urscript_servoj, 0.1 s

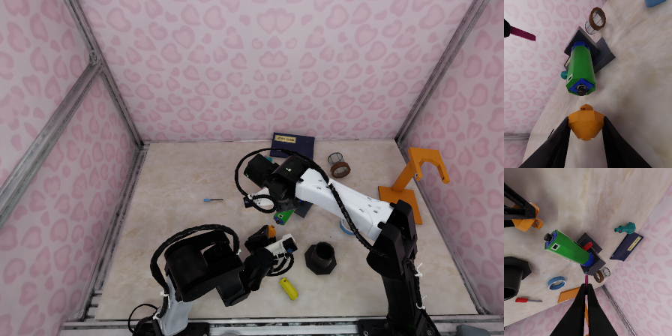R joints 50 120 115 -74 29 -54, 350 -21 176, 47 -19 -86, 87 22 43, 4. L joints -59 112 24 68 -36 39, 282 28 51, 89 -33 -30, -44 -51 -74, 43. Camera -108 85 871, 63 -1 -78, -1 -100 0
servoj([0.8677, 2.0859, 2.0004, -1.2899, 0.5148, -0.9396]) # right
rq_move(244) # right
servoj([-1.0335, 1.9573, 0.4114, 1.1898, -0.6352, 0.6753]) # left
rq_move(137) # left

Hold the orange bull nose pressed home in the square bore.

rq_move(255) # right
servoj([-1.0312, 1.9428, 0.4128, 1.2356, -0.6217, 0.6622]) # left
rq_move(255) # left
